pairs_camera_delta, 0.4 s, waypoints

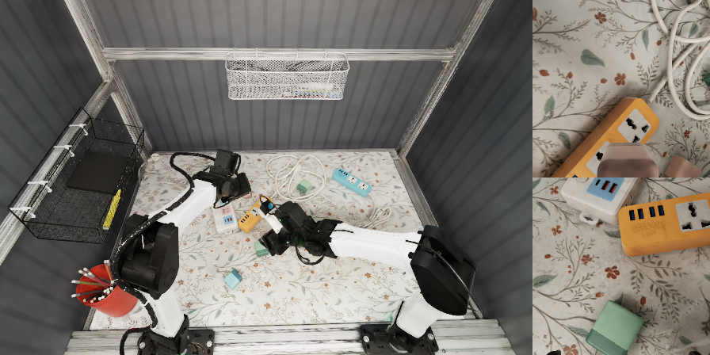R 10 182 835, -54 16 83, 69 -48 54, 66. L -78 40 908, 30 10 95, 88 -40 -24, 26. Camera 874, 0 -64 -77

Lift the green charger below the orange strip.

R: position x=-11 y=+32 z=+1 rotation rx=-1.9 ry=+21.4 rz=+13.5 grip=+1 | L: position x=-76 y=-21 z=+60 rotation rx=-2.6 ry=-25.3 rz=+9.3 grip=-25
